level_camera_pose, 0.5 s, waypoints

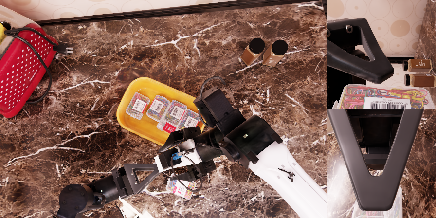R 10 743 40, -73 62 -29, -36 1 93, 60. L -24 753 23, 93 2 37, -1 100 -3, 68. Camera 951, -1 98 22, 100 1 0
R503686260427562471464501593060 L494688256593502537499600497068

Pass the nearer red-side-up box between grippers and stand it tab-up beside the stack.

R503686259427562470464501593013 L494688256593502537499600496058
